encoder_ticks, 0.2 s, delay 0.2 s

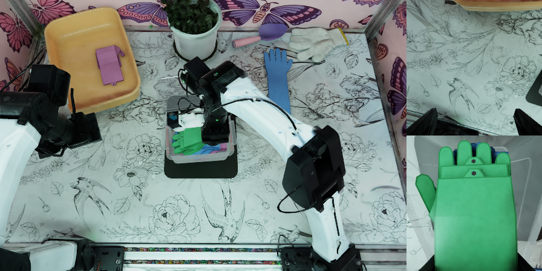R joints 40 127 115 -77 -3 -54, 327 -22 99, -3 5 -100, 100 7 -3, 64. L joints -2 82 74 -74 -4 -22, 269 305 174, 15 5 -99, 34 -94 0, 91. Camera 5 5 864, 38 0 -93, 0 -100 1
2503,3495,3351,1171,2019,1433,64,2023,2980,2894,1203,1999,1798,91

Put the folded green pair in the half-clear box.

2494,3473,3292,1202,2051,1430,51,2023,2980,2894,1203,1999,1798,91
